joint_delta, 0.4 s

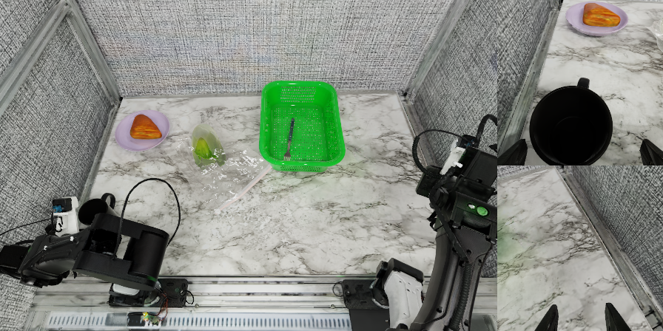R joints -28 41 50 -48 -3 -3, 214 -412 235, 70 -32 -64, -42 -91 0, 36. L joints 84 64 29 -42 59 72, 162 467 114, 87 3 -49, 5 -100 3, 91. Camera -174 17 863, 56 3 -83, 1 -100 -3

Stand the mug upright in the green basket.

R500500500500500500501 L432511458673462372499
